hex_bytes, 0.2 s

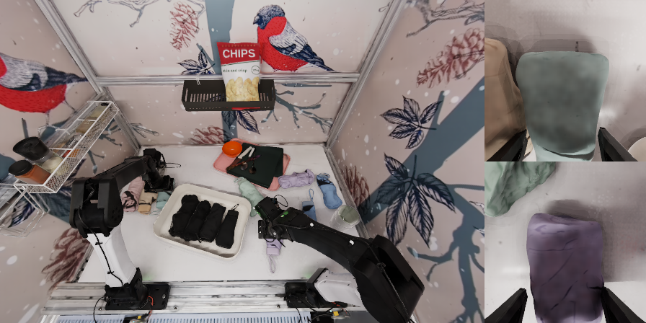R 118 754 263, 0 97 26, 100 0 0, 70. L -382 765 461, -1 99 11, 100 0 6, 67. Camera 797, 0 77 64, 100 1 0

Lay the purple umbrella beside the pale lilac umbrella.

9238415E88157F477E31D82C7F461D8048128013BA
